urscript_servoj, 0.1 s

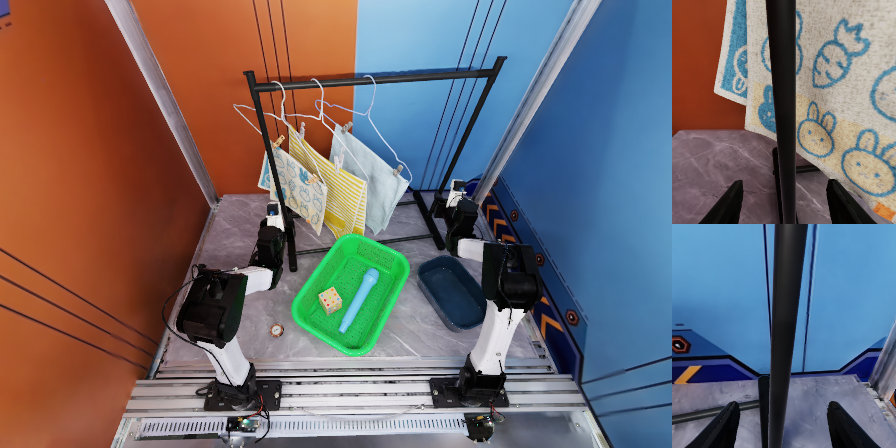R joints -4 118 68 43 0 0, 583 -345 181, 99 -7 -9, -7 -100 0, 60. L joints -12 101 46 49 -14 -1, 489 235 182, 100 1 -10, 1 -100 -1, 59. Camera -129 54 877, 64 -1 -77, -1 -100 0
servoj([-0.0686, 2.0509, 1.1870, 0.7498, 0.0002, 0.0048]) # right
rq_move(91) # right
servoj([-0.2082, 1.7658, 0.8023, 0.8597, -0.2378, -0.0092]) # left
rq_move(94) # left

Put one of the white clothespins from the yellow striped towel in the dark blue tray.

rq_move(92) # right
servoj([-0.2048, 1.7669, 0.8088, 0.8604, -0.2334, -0.0085]) # left
